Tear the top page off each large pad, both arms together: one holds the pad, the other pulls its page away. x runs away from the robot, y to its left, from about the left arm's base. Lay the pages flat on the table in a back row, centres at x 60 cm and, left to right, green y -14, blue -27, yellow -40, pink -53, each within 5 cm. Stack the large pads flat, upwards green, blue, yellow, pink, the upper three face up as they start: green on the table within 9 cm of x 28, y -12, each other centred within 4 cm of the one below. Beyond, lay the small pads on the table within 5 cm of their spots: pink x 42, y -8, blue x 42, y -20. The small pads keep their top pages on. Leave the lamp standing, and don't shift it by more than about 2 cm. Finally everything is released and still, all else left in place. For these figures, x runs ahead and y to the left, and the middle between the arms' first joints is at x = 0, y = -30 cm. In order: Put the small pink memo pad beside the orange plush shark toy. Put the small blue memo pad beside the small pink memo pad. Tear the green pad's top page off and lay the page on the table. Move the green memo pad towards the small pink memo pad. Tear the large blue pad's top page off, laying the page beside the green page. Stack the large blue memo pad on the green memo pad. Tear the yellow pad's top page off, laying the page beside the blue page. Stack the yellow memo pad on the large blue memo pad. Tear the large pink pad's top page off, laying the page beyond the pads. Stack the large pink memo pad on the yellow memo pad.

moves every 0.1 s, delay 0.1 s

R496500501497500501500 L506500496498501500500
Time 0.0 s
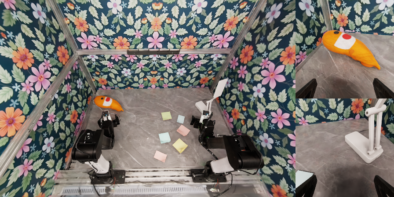C550 R597702378517539590598502481094 L424699383470527591595504530094

R492501502495501502500 L512500492496501500500
R484500505491502503500 L524500484493503501500
R479496510489503504500 L529500478490502502500
R479496510488505505500 L529505474488501502500
R480502506485506505500 L526511471485500502500
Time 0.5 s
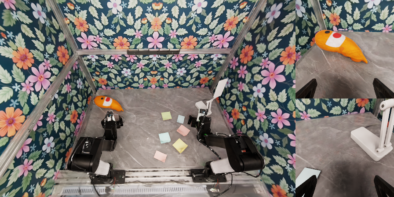C550 R590702381514548586598504482094 L436696379478531592598507521094

R481507502483507504500 L524517469483499502500
R480509501481507504500 L525519467482498502500
R488510499485507502500 L514516475486497502500
R489513497484507502500 L513512477487496503500
R487513497483507502500 L515506479488496503500
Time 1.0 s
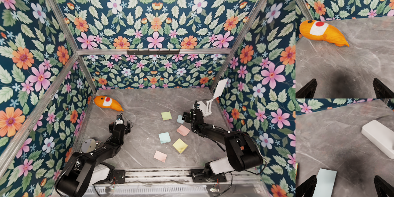C550 R582702383513562578597506478094 L448700369483545588598512513094

R480510502483506503500 L526500477488499502500
R485505501487505502500 L516498483492498501500
R488508498486506501500 L513500481491497502500
R489510497484507501500 L515503477490497502500
R484510500483507501500 L526500475490499502500
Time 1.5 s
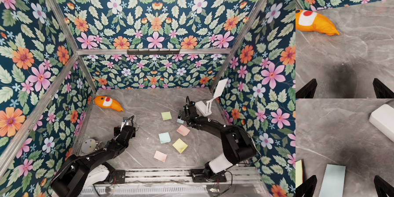C550 R574705386514576564596506472094 L460703359487557581599516505094

R488507498487505501500 L516498482493498501500
R492509495486505501500 L513500482492497502500
R494510493485505501500 L514503479491497503500
R491510496483505502500 L525501476490500503500
R493508495486504501500 L517499483494499502500
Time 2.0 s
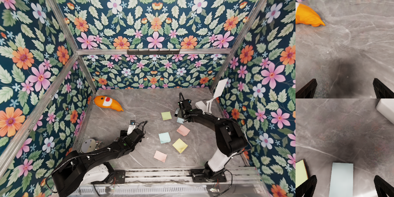C550 R570707387514584553594505467094 L471703352492566575599516497094

R495509492488503501500 L514500483494498503500
R497510490489503500500 L516501480493499503500
R497510493489503501500 L526500477491501503500
R497507495492502500500 L518498484494500501500
R498504496494501500500 L517500483493500501500
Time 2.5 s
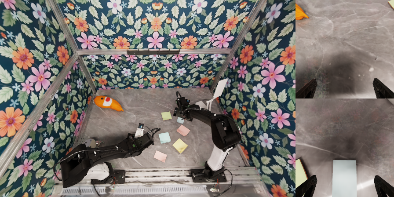C550 R568710387514590541593503462094 L484704342496573568598516488094

R499503495496501499500 L520502479492502501500
R499503497497501499500 L529502475490504501500
R499502498 L522501481492503501500
R499502499 L521501481492502501500
R499501499 L522503479491503501500
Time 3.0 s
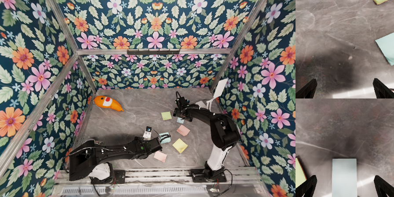C550 R568711386514591539592502462094 L494704335500579561597514481094

R499501499 L530503475491505501500
L522502481493503501500
L521502481492503501500
L523503479492504501500
L528504478491505500500
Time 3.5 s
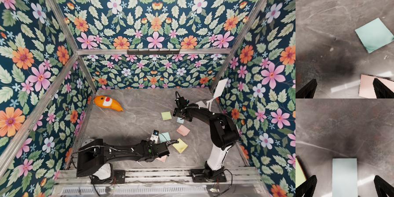C550 R568711386514591538592501462094 L506706326506585553595511472094

L522504481493504500500
L516505485493504501500
L513506487494504501500
L514506488494504501500
L514505490495504500500
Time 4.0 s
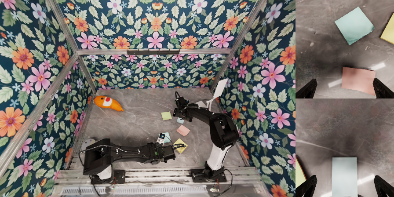C550 R568711385515592537592501462094 L513709319510589544593507464094

L513503491495504500500
L510501494497503500500
L508502496497504500500
L507504497498504500500
L507506497497505500500
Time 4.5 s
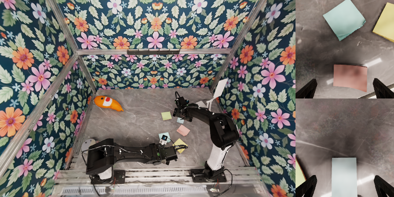C550 R568711385515591537592500461094 L517710317514591539592503461094

L505508497497504501500
L502508498498503502500
L499508499499502502500
L498507500500502503500
L496506501500501503500
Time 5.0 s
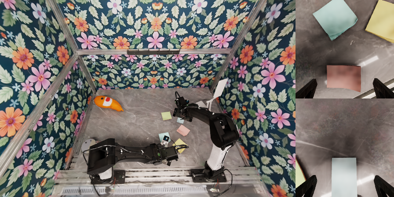C550 R568711385515591537592500461094 L519711315517592536591500458094

L495506501500501504500
L495506501500501504500
L494506501500501504500
L494506501500501504500
L495505501500500503500
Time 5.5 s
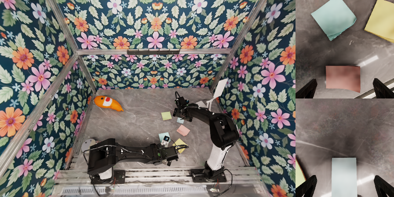C550 R568711385515591537592500461094 L520711315517592536590500457094

L495504501
L496502501
L497501501
L498500501
hold
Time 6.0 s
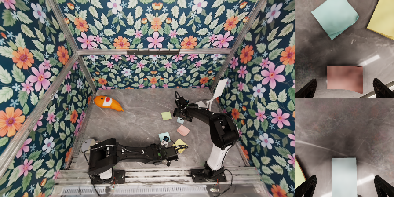C550 R568711385515591537592500461094 L519712315515592536590502457094

hold
hold
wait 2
R498503498500499501495 L500503499
R497506497500499500495 L500507497
R496512495500499500494 L499513496
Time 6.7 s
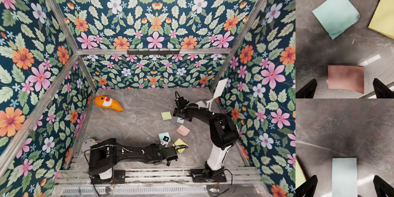C550 R568711386515591538592501462090 L518713315514592536590503457094

R496517493499499500494 L501515495
R499521490498499500494 L503514496
R501518491498500500494 L506508497501500497500
R501515493498500500494 L507505498501499496500
R501513495499500500494 L507505499501499496500
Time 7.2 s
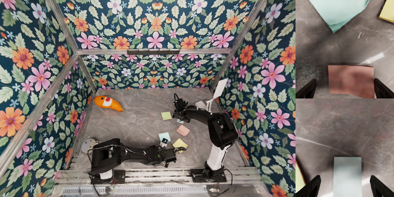C550 R566715385514591539593502463079 L516719315512593535590505457094

R501515494498500500494 L506507499501499497500
R502515493498500500494 L505506498501499497500
R502514493 L506505498501499497500
R502513493 L506504498501499497500
R502512493 L504505499
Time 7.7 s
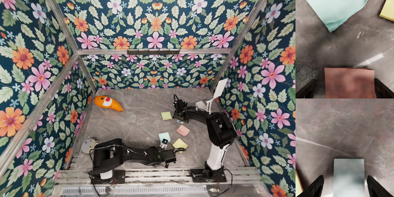C550 R566718386514591540593502463071 L517721315513593535590504456094

R502511492 L503505499
R502510492 L501505498
R502508492 L500504498
R502508492 L499504498
R502508492 L499504498
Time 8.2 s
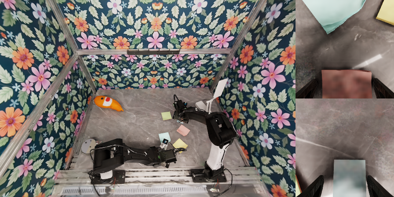C550 R566718386514591540593502463071 L518721315515592536590502457094

R502508492 L499504498
R502507493 L499504498
R501504495 L499504498
R501504496 L499504498
R501504496 L498504498
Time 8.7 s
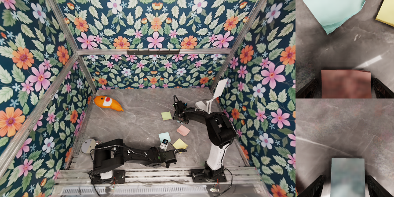C550 R566719385514591539593501463071 L518721315515591537590502457094

R501504496 L498504498
R501503496 L498504498
R501503496 L498504498
R501503496 L498504498
R501503496 L498504498
R501503496 L498504498
R500503496 L498504498
R501503496498500500495 L498504498499500501495
R501503496498500500495 L498504498499500501495
R501503496498500500494 L498504498499500501494
R500503496498500500494 L497504498498500501494
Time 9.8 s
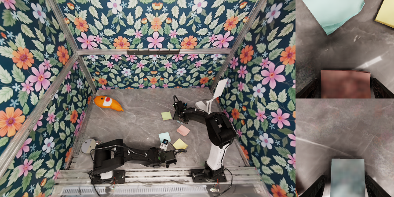C550 R566719385515591540593501463065 L519721315516591538591502458089

R500503496498500500494 L497504497498501501494
R500503495497500500494 L497504497498501501494
R500503495497500501494 L497504496498501502494
R500503495497500500494 L497504496497501502494
R500503496498500500494 L496504496497501502494
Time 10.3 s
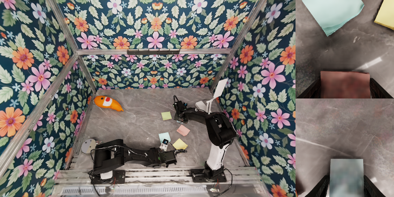C550 R567719385515590540593501463055 L519721315516590539591502458080

R500503497498500500494 L496504496497501502494
R500502497498500500494 L496504495497501502494
R500502497498500500495 L496504495497501502494
R500502497498500500495 L496504495497501502495
R500502497498500500507 L496504495497501502507
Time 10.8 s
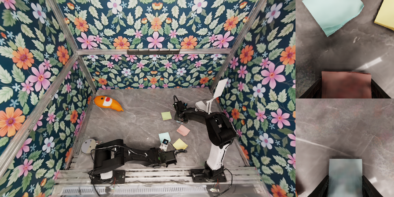C550 R567719385515590540593501463051 L519721315516590540591502458076

R500500497 L496502495497501502500
R500498497 L496499495497501502500
R500490497 L496491495497501502500
R500482497 L497483496497501502500
R500477498 L497479496497501502500
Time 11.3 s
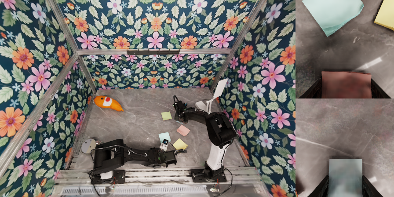C550 R566719384515591538593501462051 L519721315516591539591503458076

R501474501 L498475496497501501500
R501475504 L500476498
R500476507505499500500 L503476499
R500476510507500500500 L506477501501501496500
R500477511507500500500 L508477502501501495500
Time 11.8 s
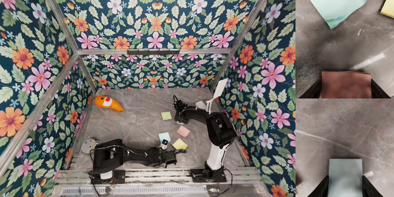C550 R566719381514594532593498463051 L516720313510593536590506457076

R500477512508500500500 L509477502501501495500
R500477512508500500500 L509477502501501495500
R499477513508500501500 L510479503502500494500
R498481514508500501500 L510485503502500495500
R499487512506500500500 L505493502501500497500
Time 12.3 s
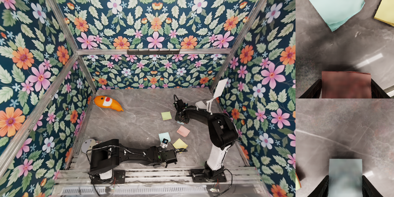C550 R566715381514593533593500463051 L517716313513593536590504457076

R501495508504500499500 L502499502
R501498505
R501499504
R500500503
hold
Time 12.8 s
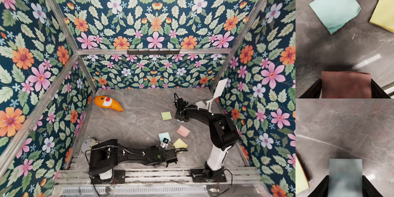C550 R566713384514592537593501463051 L518715313514592536590503457076

hold
hold
hold
hold
hold
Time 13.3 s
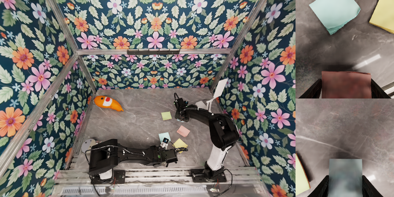C550 R566713384514591538593501463051 L518715314515592536590502457076

hold
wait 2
L495495505
L491489509
L482486519
L475484525
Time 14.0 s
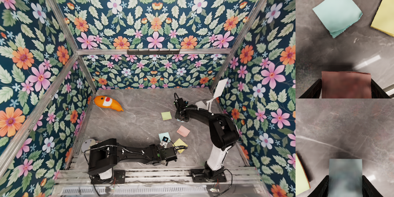C550 R566713384514591538593501463051 L517713316515592537591502458076

L471488527
R497498499499498500500 L469496526498503503500
R494495500499497500500 L470502524497504504500
R490492500499495500500 L470505524497505503500
R490492499499495500500 L481504516497505501500
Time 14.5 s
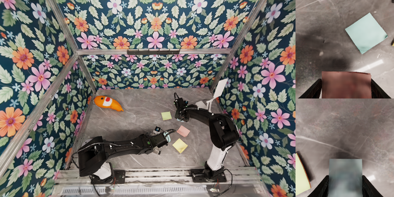C550 R566712385514591539593501464051 L506708331513591539592503462076

R481492498497492500500 L483503517498505500500
R473491497496489500500 L484502520498506499500
R464490498496487501500 L479502526498505499500
R471497496496489501500 L485502519499505498500
R471506494494489500500 L487501518499506498500
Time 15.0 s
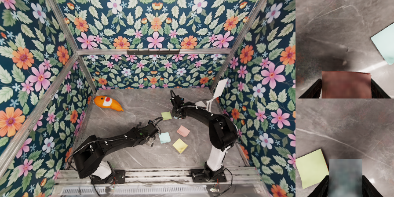C550 R555705387508590542597503476051 L494709344511592538593505463076

R468509494493488499500 L486501520499506498500
R459508496494485499500 L481501527499504498500
R466507495495488500500 L487501520499504497500
R467507495495488500500 L489501520499506497500
R467508496495488499500 L488502523498506497500
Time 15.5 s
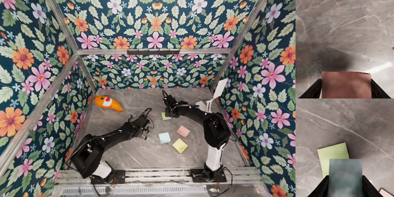C550 R544705387503591541599502489051 L486709353511592538593505463076

R460509498496486499500 L482502530499505498500
R467509496496488500500 L490502524499505498500
R467509495496487500500 L494500526500506497500
R466508497496487499500 L493498529500506496500
R459508498496485499500 L486498536500505496500
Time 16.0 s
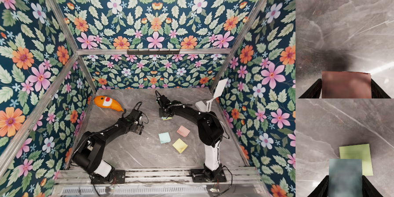C550 R530705389497591540600501505051 L476710364510593537592505462076

R466509496496488499500 L491498528500504497500
R468510494496487499500 L493500527500505497500
R467510495496487499500 L492501529500506496500
R461509497497486499500 L487502534500505496500
R467510495497488499500 L489501528500504496500
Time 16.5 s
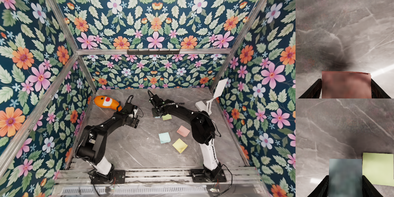C550 R517705390491591540598501519051 L468710375510592537593505463076

R471512493497488499500 L494503523500505496500
R476512494497489499500 L498505520500505496500
R477511496497490499500 L497507521500504496500
R478511496497490499500 L498507519500504496500
R481511494497491499500 L501505517501504496500
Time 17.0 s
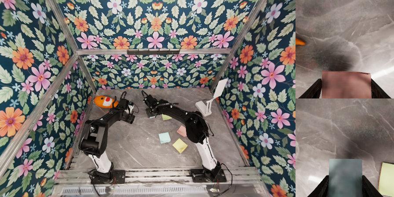C550 R505706391485591540595501532051 L460712383510593536592505462076

R484511494497493499500 L503503515501504496500
R488511494496495499500 L505502513501503496500
R489511495497495499500 L505503511501503496500
R490512494497494499500 L505505510501503496500
R489512494497494499500 L505507510501503496500
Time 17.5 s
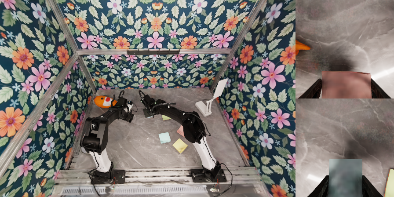C550 R501706391484590539593500538051 L458713386510593536592505461076

R487512494497494500500 L505508511501502496500
R489511495497495500500 L506506510501502496500
R492511494497496500500 L507503509501502496500
R494510495497497500500 L508501507501502496500
R495510495497498500500 L508500507501502496500
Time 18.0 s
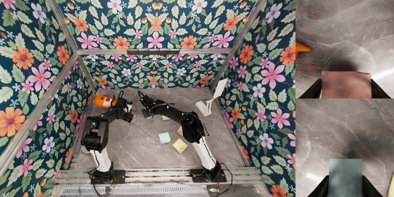C550 R499707391482590539591500541051 L457715388510593536592505461076

R495510495497498500500 L508501507500502496500
R495510495497498500500 L508501506500502496500
R496509496497498500500 L507501505500502496500
R497506497 L505501502500501497500
R499502499 L503500501
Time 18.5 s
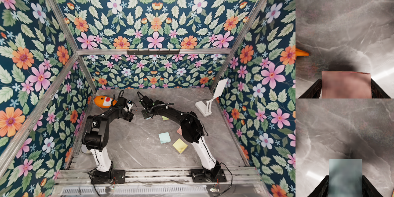C550 R498709390482591536591501543051 L459715389513592536591503460076

hold
hold
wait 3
L499505500
L499508500
L499514499
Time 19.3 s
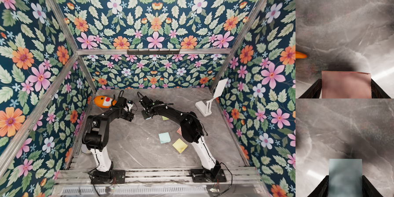C550 R498709390481592535590502543051 L460716390515592537591502459076

L499518498
L499517496
L498516493
L498511493
L498508493
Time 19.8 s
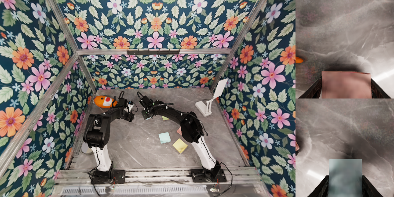C550 R498709390481592535590502543051 L460719391515591538591502459076

L498507493
L498508492
L498508492
L498508492
L498507493
